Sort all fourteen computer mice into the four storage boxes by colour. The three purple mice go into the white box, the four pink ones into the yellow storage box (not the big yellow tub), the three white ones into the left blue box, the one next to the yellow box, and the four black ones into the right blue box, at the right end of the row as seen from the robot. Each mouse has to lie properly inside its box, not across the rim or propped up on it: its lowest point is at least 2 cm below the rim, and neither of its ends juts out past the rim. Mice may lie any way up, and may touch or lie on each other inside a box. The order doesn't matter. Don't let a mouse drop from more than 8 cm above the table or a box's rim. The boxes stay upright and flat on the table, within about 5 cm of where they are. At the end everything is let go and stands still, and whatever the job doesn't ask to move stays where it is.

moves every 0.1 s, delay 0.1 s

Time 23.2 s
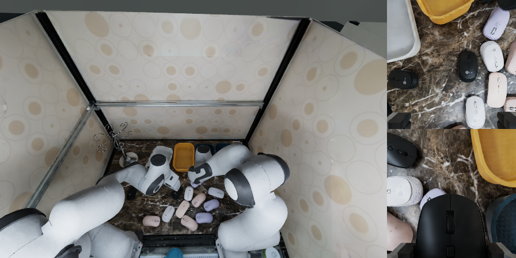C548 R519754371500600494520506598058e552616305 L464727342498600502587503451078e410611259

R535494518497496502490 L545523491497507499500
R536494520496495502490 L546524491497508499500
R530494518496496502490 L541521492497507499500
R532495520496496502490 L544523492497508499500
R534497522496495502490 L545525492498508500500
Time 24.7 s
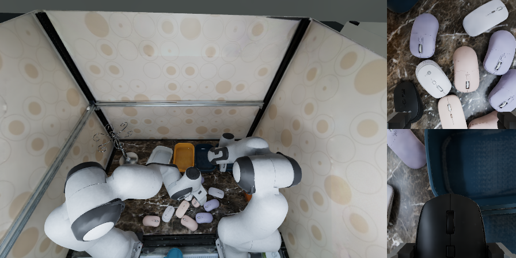C548 R557751391500600490510510599058e562619312 L504745333500600501565501424078e429615291

R535510525496494501490 L543525491498509500500
R536513526495493501490 L545526492499509500500
R531514523496493502490 L540524494499508500500
R522513518496495502490 L541526494499508500500
R512510512497496502490 L539526495499508501500
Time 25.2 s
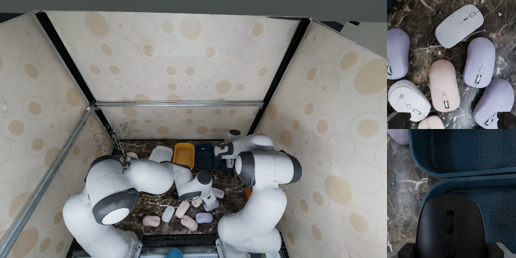C548 R569753398501599489506511599058e565621317 L518750329501600500556500417078e437621299

R504507507497496502490 L537525496500508501500
R501504505497496502490 L528520498500505501500
R501502504497496501490 L524519499500504502500
R501502504497497501490 L520516500500504502500
R501503505498497501490 L518515501501504502500
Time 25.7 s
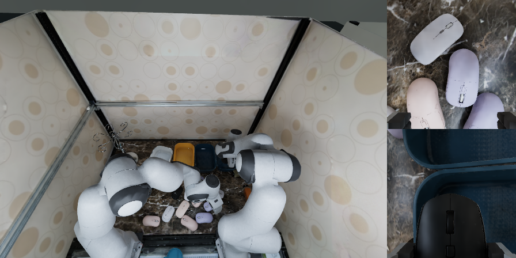C548 R570754399501599487504513599058e567623319 L528755327502600499549498413078e444626305

R500503504 L516514500501504502500
R500503502 L514513500501503503500
R500502500 L512513500500503503500
L512512500501503503500
L512512501501503502500
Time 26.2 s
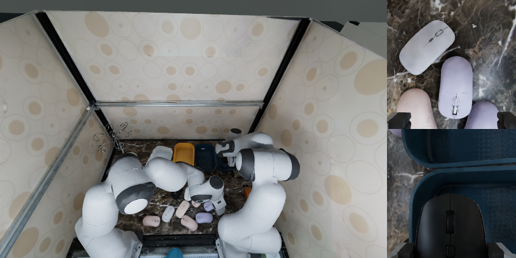C548 R570755400500599486502514599058e567624321 L533757326502600499546498411078e447629307

R500498499 L511512501501503502500
R500498499 L508511501501502503500
R500498499 L505510502501501503500
R500498499 L503509502501501503500
R500498499 L502508503
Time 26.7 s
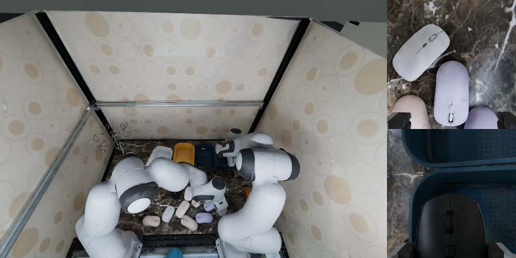C548 R570755400500599486502514599058e567624321 L535758326502600499545498411078e449630307

R500498499 L502508503
R500498499 L502508503
R500498499 L502507502
R500498499 L502506500
R500498499 L502503500
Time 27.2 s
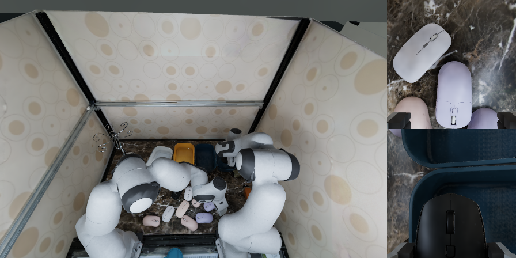C548 R570755400500599486502514599058e567624321 L535760327500600500544500410078e450631308

R500498499
R500498499
R500498499 L499498500
L498498500
L498498500
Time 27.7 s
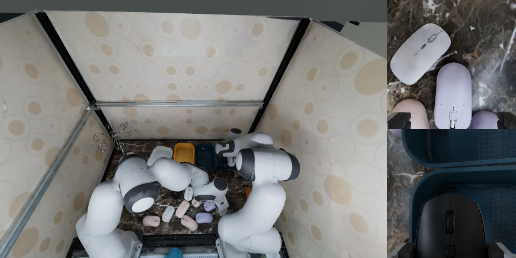C548 R570755400500599486502514599058e567624321 L536760327500600500544500410078e451632308

L498498500
L498498500
R500500498 L498498500
R500501498 L498498500
R500500498 L498498500
L498498500
L498498500
L498498500
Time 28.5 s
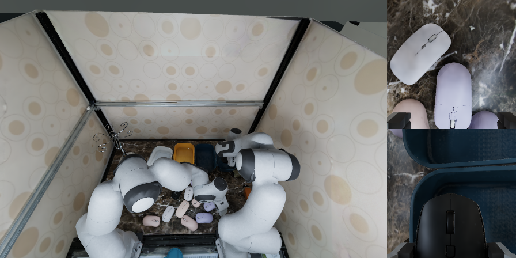C548 R570754400500599486502514599058e567624320 L536760327500600500544500410078e451632308

L498498500
L498498499
L498499499
L498499499
L498500499
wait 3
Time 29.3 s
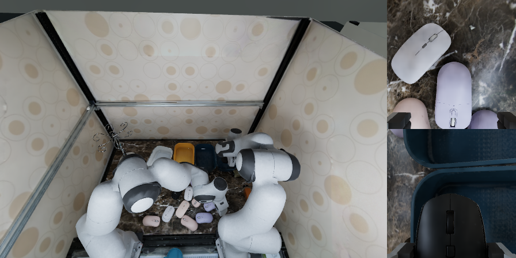C548 R570754400500599486502514599058e567624320 L535760327499600500544500410078e451632308

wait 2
L503511498500503499500
R500501500 L506521497500507499500
L507532497499507499500
L510542498499505499500
L509549497498503499500
L508551498498502498500
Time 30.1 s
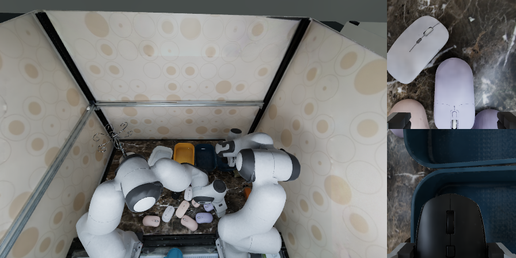C548 R570754400500599486502514599058e567624320 L534766326498600501539502408078e452635310

L510540499
L512528500
L513517501
L514510502
L512507501
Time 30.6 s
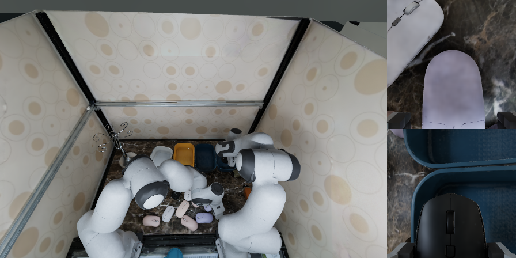C548 R570754400500599486502514599058e567624320 L534775325499600500539500408078e457640312

L508506500
L504505500
L500503500
L498501500
L498499500
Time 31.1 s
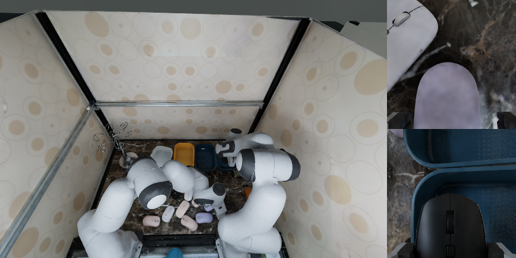C548 R570754400500599486502514599058e567624320 L537777325500600499538499408078e458642313

L498498500500500500460
L498498500500500500460
L498498500500500500460
L498498500500500500460
L498498500500500500460
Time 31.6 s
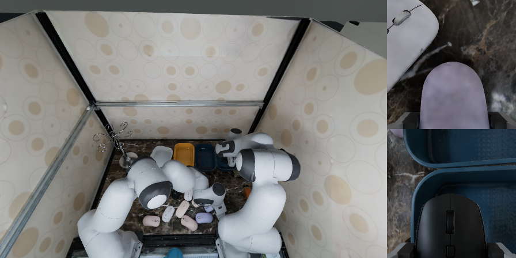C548 R570754400500599486502514599058e567624320 L537777326500600499539499408057e458642313

L498498500500500500460
L498498500
L498498500
L495483499
L492469497
L490458496
L485450502500501502490
L481447508500502503490
